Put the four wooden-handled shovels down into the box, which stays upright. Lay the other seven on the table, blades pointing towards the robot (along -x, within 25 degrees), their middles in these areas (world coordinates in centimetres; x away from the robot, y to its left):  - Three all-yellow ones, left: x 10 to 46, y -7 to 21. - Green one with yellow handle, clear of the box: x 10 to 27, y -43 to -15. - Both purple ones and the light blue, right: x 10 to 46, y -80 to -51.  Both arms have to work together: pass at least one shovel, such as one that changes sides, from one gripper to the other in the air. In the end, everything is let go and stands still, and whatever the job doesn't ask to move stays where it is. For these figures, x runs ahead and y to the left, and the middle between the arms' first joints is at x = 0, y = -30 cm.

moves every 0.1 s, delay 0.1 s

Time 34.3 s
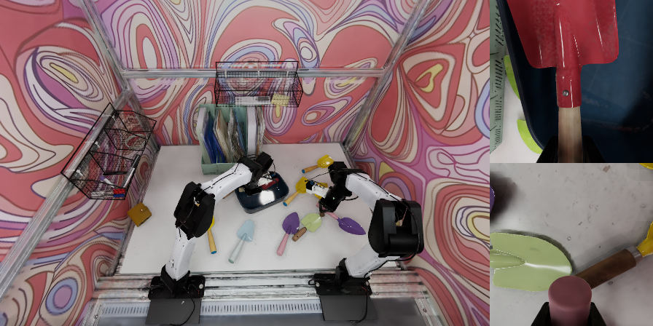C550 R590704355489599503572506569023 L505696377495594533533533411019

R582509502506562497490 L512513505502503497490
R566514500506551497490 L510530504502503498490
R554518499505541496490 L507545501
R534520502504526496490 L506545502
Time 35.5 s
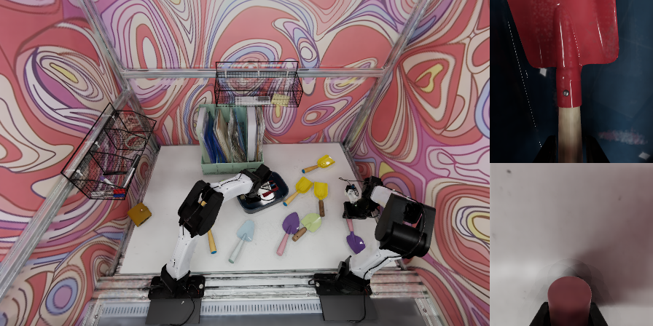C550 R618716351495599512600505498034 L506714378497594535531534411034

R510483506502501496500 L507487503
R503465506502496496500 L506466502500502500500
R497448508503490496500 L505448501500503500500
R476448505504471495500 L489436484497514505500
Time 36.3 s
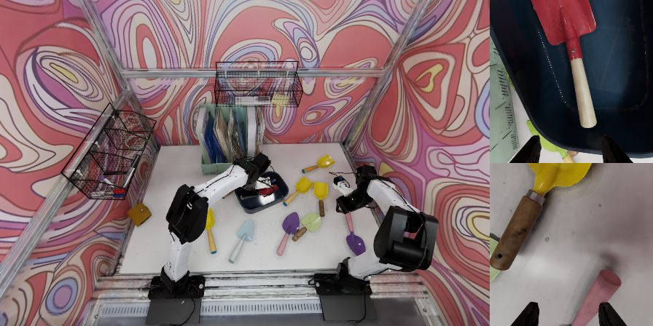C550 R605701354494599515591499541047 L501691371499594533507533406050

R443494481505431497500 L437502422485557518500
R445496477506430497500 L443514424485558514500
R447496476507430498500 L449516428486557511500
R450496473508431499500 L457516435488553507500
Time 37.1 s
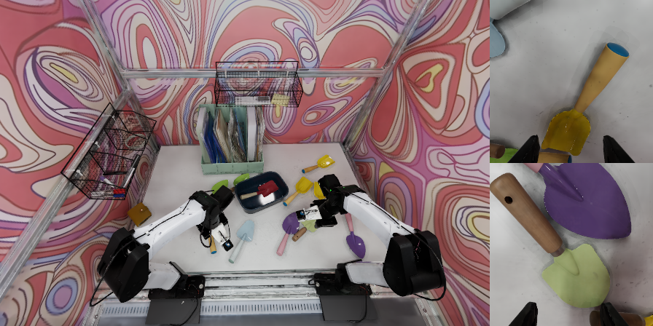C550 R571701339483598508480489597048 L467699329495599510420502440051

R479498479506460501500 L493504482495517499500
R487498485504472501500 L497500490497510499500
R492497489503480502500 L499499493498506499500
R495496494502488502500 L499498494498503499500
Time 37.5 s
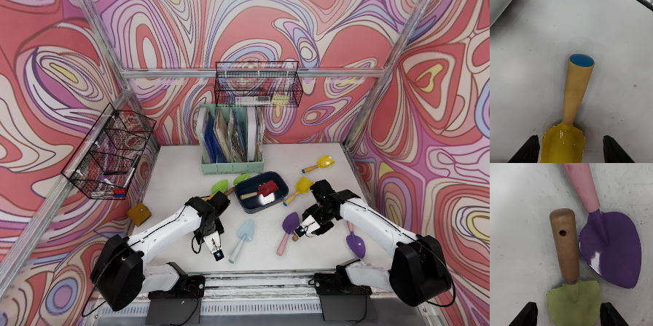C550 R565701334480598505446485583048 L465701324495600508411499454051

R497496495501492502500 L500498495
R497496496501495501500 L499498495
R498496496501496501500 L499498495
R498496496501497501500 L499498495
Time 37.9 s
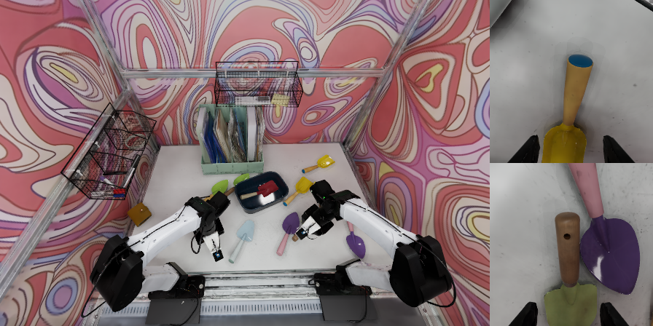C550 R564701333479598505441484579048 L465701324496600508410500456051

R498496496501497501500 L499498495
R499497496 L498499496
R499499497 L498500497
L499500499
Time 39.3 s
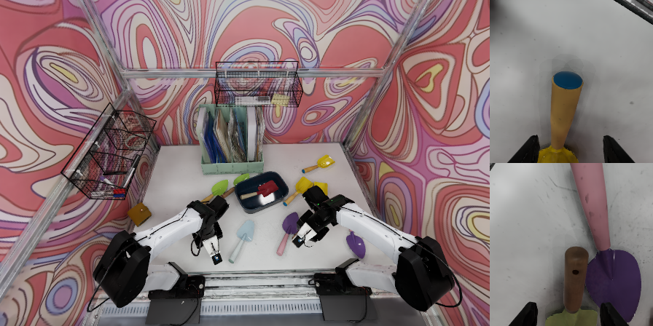C550 R558704327478598501435485574048 L463709322494600502411495454051

R492529513503506502500 L509521511505499496500
R493522515504505502500 L508514510505499497500
R493513515505504503500 L507507508504499497500
R494508514504503502500 L505505506503500498500
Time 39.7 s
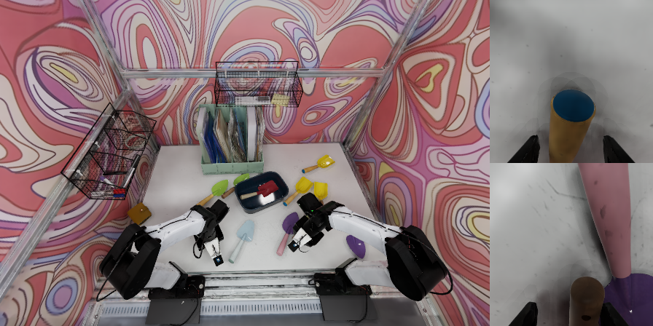C550 R557713326479598500436486576048 L464716323495600503411497454051

R496504511503503502500 L503504504
R497502509502503501500 L503503502
R498501507502503501500 L502503502
R498501506502503501500 L502503502
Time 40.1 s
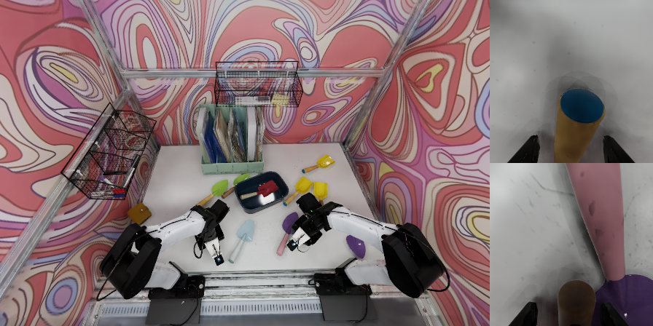C550 R556715328478597502437484576048 L464716324496600505411499454051

R499502505501503501500 L502503501
R500501504 L501502500
R499501503
hold
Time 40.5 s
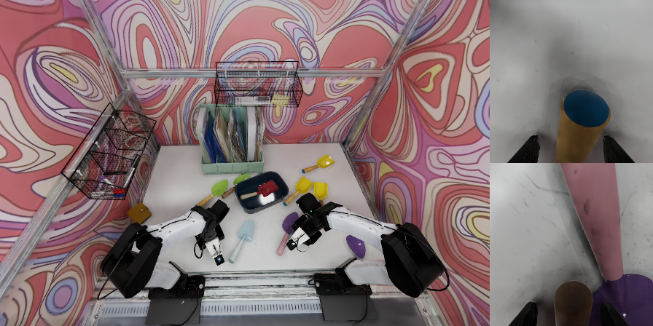C550 R556715328477597503438484577048 L464717324497600506411500454051

hold
hold
hold
hold
L500500500499499500460
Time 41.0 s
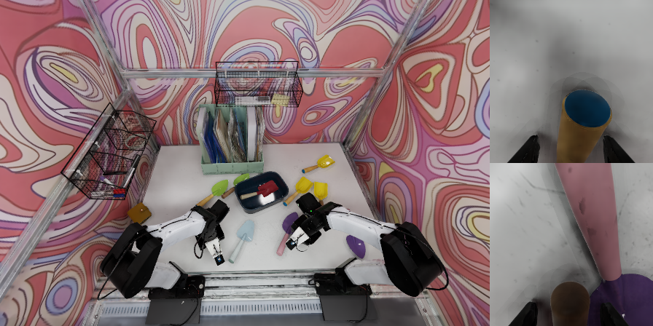C550 R555715329477597503439483577048 L464717324497600506411500454051

L500500500499500500460
R501499500500500500460 L500500500500500500468
R501499500500500500460 L500499500500500500479
R500499500500500500471 L500499500500500500479
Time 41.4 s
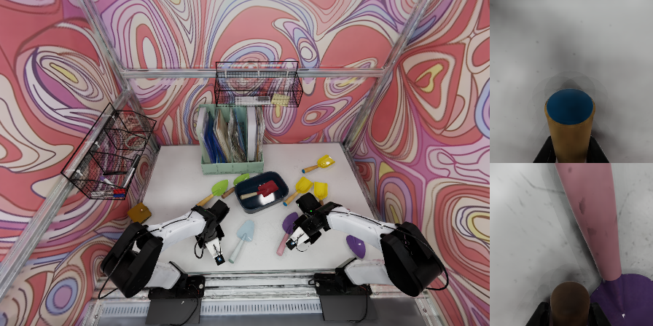C550 R556715329477597503439483577026 L464717324497600505412500453023

R500500501501500500478 L500499500500500500479
R500500501501500500478 L500491501
R500500501501500500478 L501483501
R499491501 L502466511500491500490
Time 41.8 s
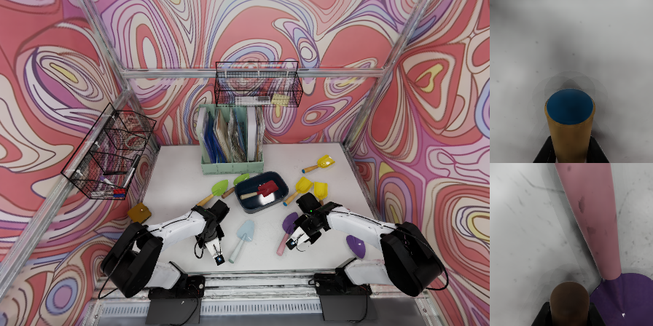C550 R556715329477597503439483577023 L464717324496600505412499453023

R499483502 L505450522502483498490
R494462509500500500490 L505443540502464497490
R490443515500501500490 L500444549501449496490
R478433527498503499490 L492453554498438496490
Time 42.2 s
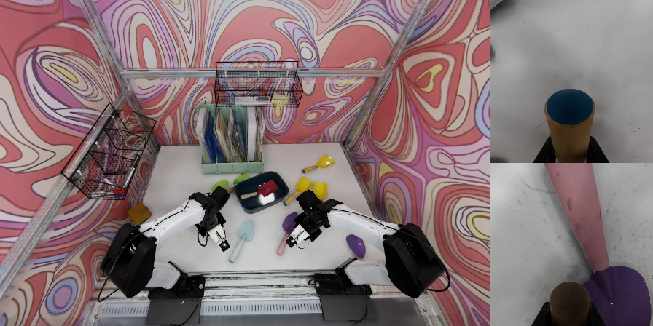C550 R554709331477597504439483577023 L467702334499600508423504436023

R471433531494505497490 L488461555497434496490
R461451537489507494490 L482468555497431496490
R454466540487509492490 L480471556498430495490
R448487541487511492490 L474476555498429494490
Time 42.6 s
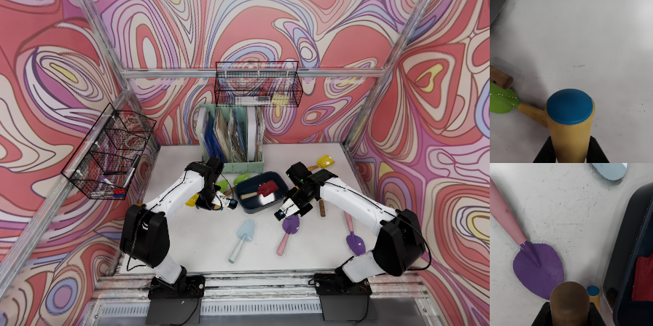C550 R541688348475597504442482580023 L463690355499600508477507403023

R445499541488512491490 L470479554499429494490
R448512534489512491490 L464484552499429494490
R451518529491511491490 L460489551499429494490
R464521516492510491490 L455498548498429494490
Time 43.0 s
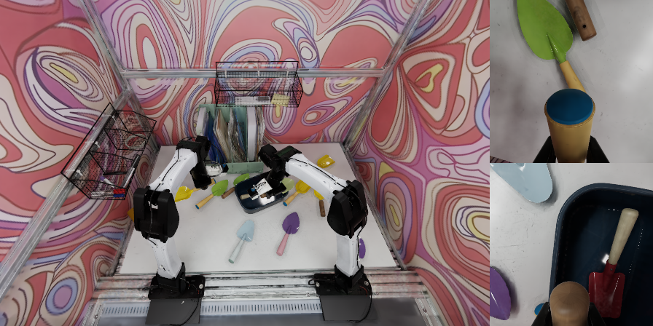C550 R520688364480598497449492586023 L453684374499600508546507412023

R473519509494508492490 L451505546498429493490
R486514501495506493490 L448522541496431494490
R494508499497505494490 L448536538495433495490
R499512497497503494490 L462553525492450497490
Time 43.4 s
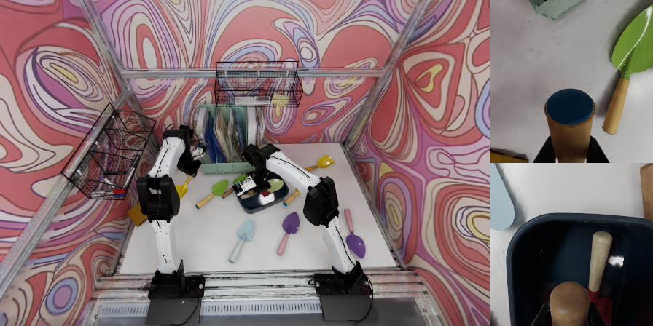C550 R510694369483598493455499589023 L437687389500600506593502462023

R501519497497502493490 L477563514491466498490
R500533497496501493490 L492558504493481499490
R499544496496500493490 L499550502496490500490
R499544497498500494490 L499537503498495500490
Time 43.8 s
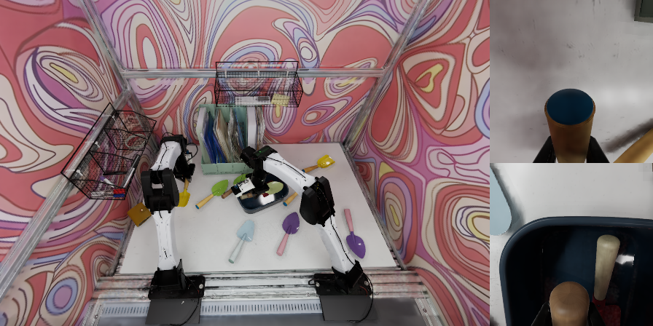C550 R509699369487599489458504590023 L429706391502600493600498497023

R499541498499499496490 L499528505500497501490
R497528500 L499520506
R497519502 L499515504
R497512502 L498511504
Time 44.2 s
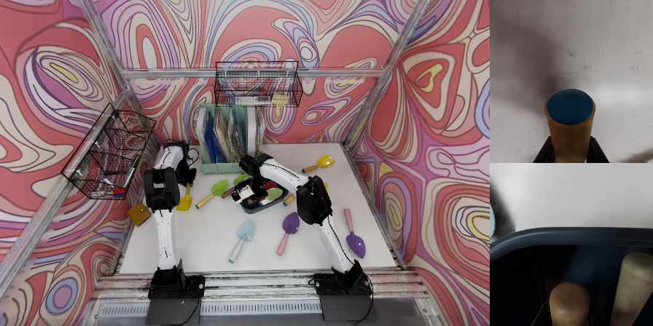C550 R510710367489599486458508590023 L430714391502600491600498500023

R498510501 L498508504
R499508499501499497520 L498507503500499501521
R500508498500499497520 L498506502500499501521
R500501499501499498517 L499498503501500501518
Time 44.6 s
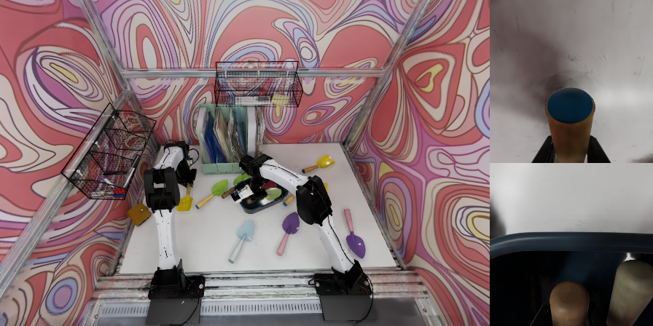C550 R509710368488599488458506590032 L430715391502600492600498500033

R500494500502500499500 L498489505
R498475500504499501500 L499467506504500501500
R496457501506499503500 L500445506507501501500
R489440487508493505500 L518438493509513496500
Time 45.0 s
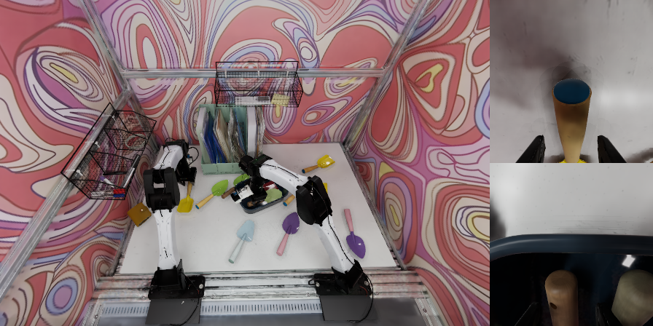C550 R509710368489599488457506590041 L429711393502600494600498500042

R483427472510487507500 L536434479512525491500
R477443447508478505508 L551456466512536487508
R474465431505470502508 L559483460511543485508
R479497423502467497505 L549505467509539487500
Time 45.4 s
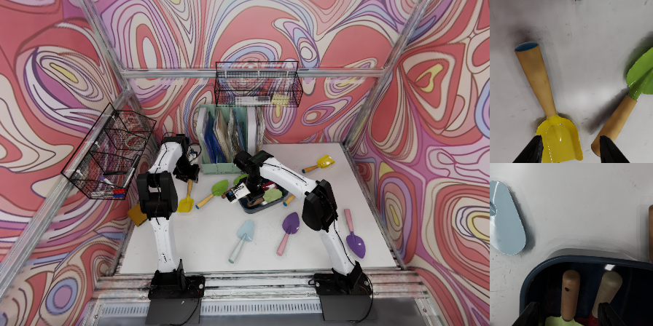C550 R502693359483598494446496584047 L439697384510600499597490479047

R484516425500467495500 L538514478510533488500
R491519436501470496500 L524506494511523491500
R493511447503472499500 L516496502512516493500
R494501462504478502500 L509488510512510496500
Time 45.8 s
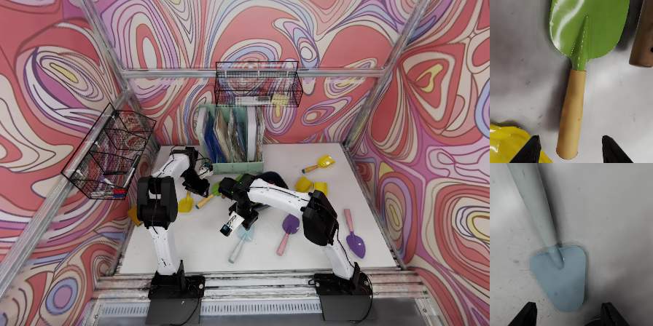C550 R497701332495599485421505561049 L450704373520598494585479452049

R495496471504482504500 L505487509510506497500
R497494484504487504500 L504488507508504498500
R499493490504491503500 L504489505506503498500
R499491498504494503500 L503489505506503499500
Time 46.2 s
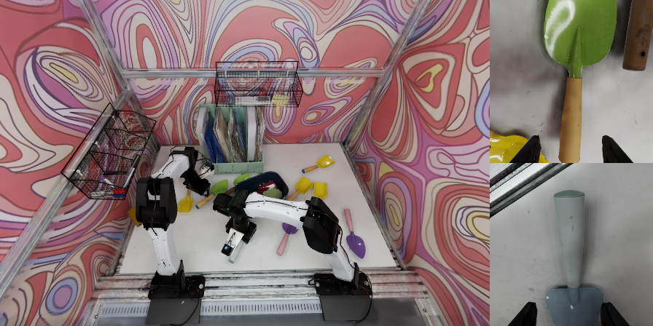C550 R495704321497599485412505547049 L451704374522597497582480447049

R500490500503496503500 L503489505506502499500
R500489502503497503500 L502490504505502499500
R501489501503497502500 L502494502503501499500
R501489501503498502500
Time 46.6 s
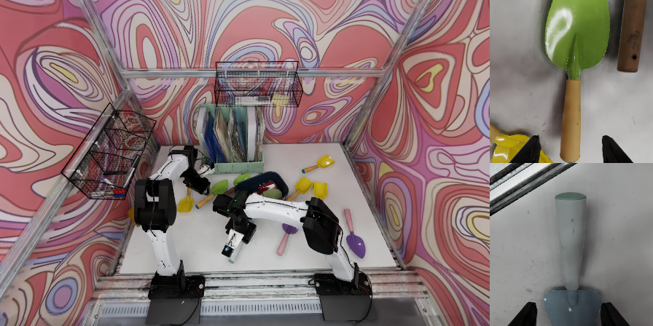C550 R495704321497599485411504545049 L452701375523597501581482445049

R501489501502498502500
R501491501502498502500
R501495500
R502499500
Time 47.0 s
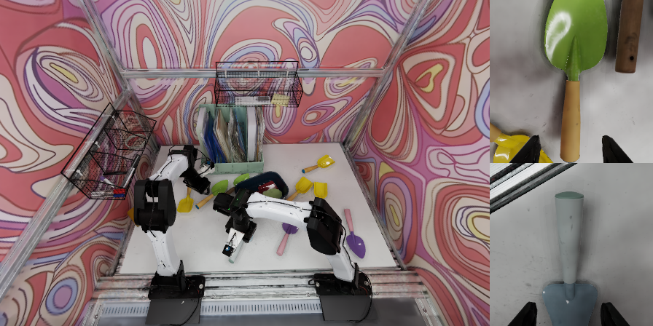C550 R495701321495599487410501544049 L452701375523597502581482444049

R501501499
R501501499
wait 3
R498506496 L500504500496501502500
R496511492 L501507500493503505500
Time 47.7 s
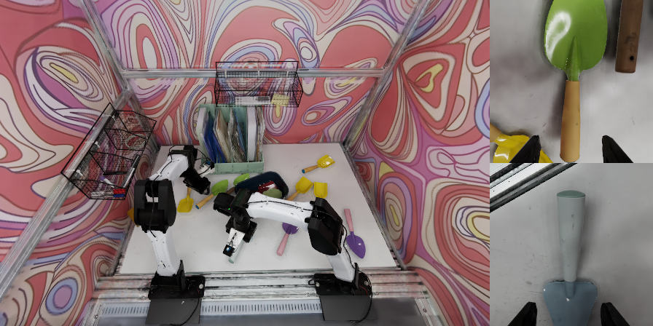C550 R495701321495599488410501543049 L452701375523597502581482444049

R492521489 L502517499488505509500
R489530488 L501529497484506512500
R489536492 L499537492484505512500
R490540497 L497538489487504510500
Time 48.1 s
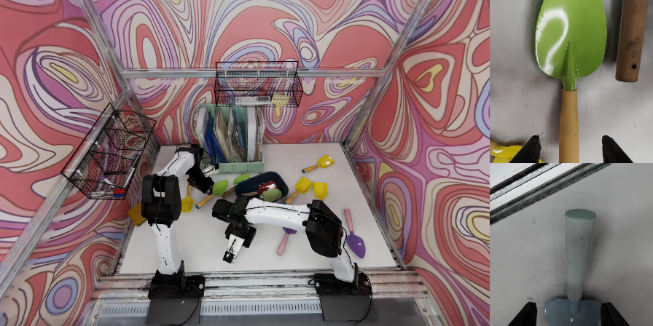C550 R495706317496599487409502541049 L455705376518598493579481442049

R491537501500503500500 L494529491492502507500
R493534503500503500500 L494524494496501505500
R494526503 L494520496497500504500
R495520502 L495518497498500503500
